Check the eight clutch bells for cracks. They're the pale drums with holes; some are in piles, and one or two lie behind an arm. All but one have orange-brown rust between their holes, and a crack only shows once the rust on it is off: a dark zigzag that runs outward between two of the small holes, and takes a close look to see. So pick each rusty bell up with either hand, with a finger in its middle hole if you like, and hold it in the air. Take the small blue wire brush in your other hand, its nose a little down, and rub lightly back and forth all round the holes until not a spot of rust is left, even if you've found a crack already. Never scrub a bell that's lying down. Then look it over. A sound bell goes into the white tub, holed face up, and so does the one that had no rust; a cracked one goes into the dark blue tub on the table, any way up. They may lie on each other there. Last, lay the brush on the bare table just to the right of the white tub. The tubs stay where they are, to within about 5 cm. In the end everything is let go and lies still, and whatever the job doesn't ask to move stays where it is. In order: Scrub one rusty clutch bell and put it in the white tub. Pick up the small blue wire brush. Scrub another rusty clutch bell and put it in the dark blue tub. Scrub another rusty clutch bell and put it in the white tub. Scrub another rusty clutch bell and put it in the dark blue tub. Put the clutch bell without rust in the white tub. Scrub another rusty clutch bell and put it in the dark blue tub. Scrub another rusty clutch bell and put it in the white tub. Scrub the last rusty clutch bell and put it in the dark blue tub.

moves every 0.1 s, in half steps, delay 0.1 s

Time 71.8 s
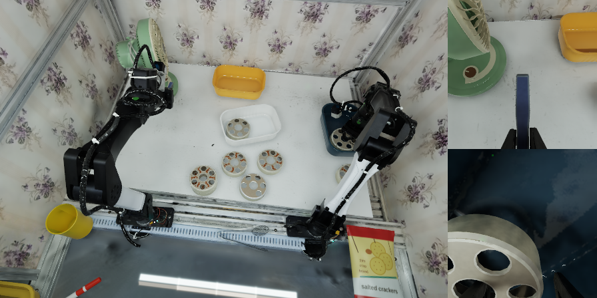C560 R635716388505600503572494569053 L455673409516562577598501479010

R500476497
R500478497
R502484499
R502494499
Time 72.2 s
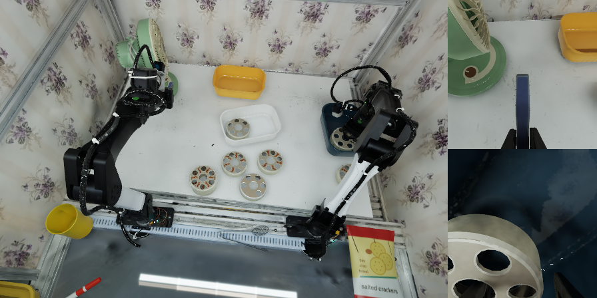C560 R635713387506600506572492569053 L455673409516562577598501479010

hold
R500506500
R502506499
R502510499498500501500
R503514500497500502500
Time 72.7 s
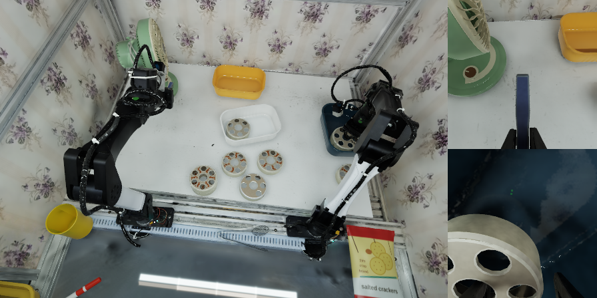C560 R635712387507600506572491568053 L455673409516562577598501479010

R501526502492500503500
R500540503491500504500
R500548503489500505500
R502552503487500507500
R504544505489500505500
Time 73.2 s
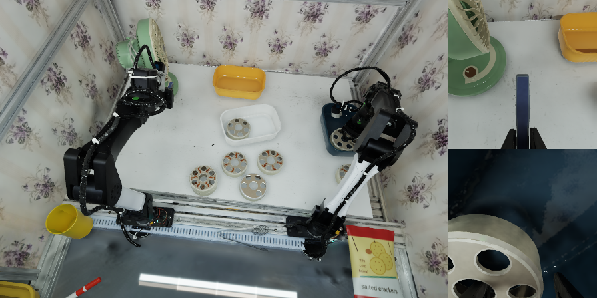C560 R634715387505600503572494569053 L455673409516562577598501479010

R503532508492500503500
R502524506501500509500
R502522506508500514500
R500522507513500518500
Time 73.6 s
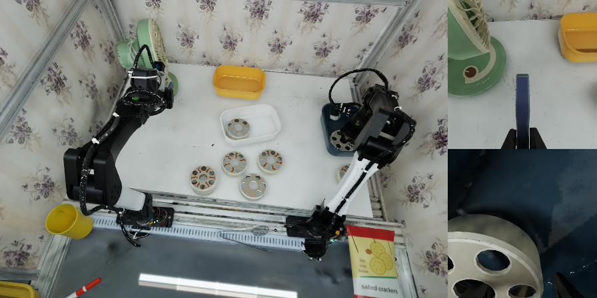C560 R635718387504600502573496569053 L455673409516562577598501479010

R495524504516498523500
R488518504511496519500
R486512508509496516500
R486514508504496512500
